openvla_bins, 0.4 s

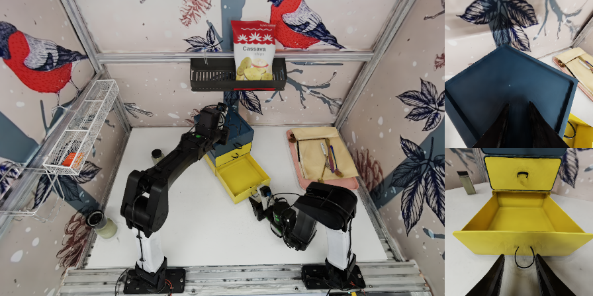R 139 205 927, -48 -44 76, 86 -39 32, 49. L 0 -76 904, 33 -25 91, 92 31 -24, 29. Camera 883, 1 -64 -77

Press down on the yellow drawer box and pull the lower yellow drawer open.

139 142 117 124 130 126 131 125 108 95 126 127 128 76
